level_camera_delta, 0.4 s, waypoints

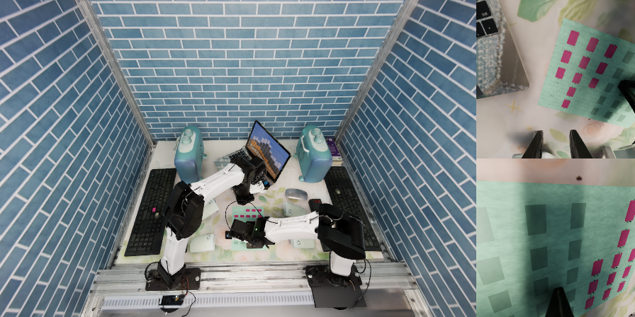R 62 869 302, -3 91 42, -2 -42 91, 0. L 21 776 410, 1 100 2, 32 1 -95, 24. Camera 884, 0 77 64, 100 0 0

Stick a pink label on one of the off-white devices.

R502508497497500499501 L526549500499526501501
